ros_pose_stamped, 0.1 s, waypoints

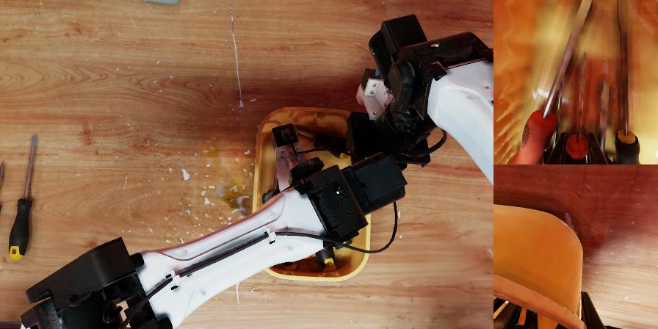R 291 -171 47, -28 19 -94, -1 -98 -20, 4. L 231 -78 17, 12 4 -99, 29 -96 0, 18. Camera 157 0 763, 18 0 -98, 4 -100 1
right_pose: {position: {x: 0.2907, y: -0.1707, z: 0.0468}, orientation: {x: -0.985, y: -0.009, z: 0.141, w: 0.098}}
right_gripper: {position: 0.0040}
left_pose: {position: {x: 0.2312, y: -0.0782, z: 0.0166}, orientation: {x: -0.987, y: -0.147, z: -0.064, w: 0.011}}
left_gripper: {position: 0.0176}

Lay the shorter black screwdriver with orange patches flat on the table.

right_pose: {position: {x: 0.2911, y: -0.1710, z: 0.0473}, orientation: {x: -0.985, y: -0.008, z: 0.140, w: 0.102}}
right_gripper: {position: 0.0000}
left_pose: {position: {x: 0.2305, y: -0.0766, z: 0.0415}, orientation: {x: -0.988, y: -0.142, z: -0.062, w: 0.016}}
left_gripper: {position: 0.0000}
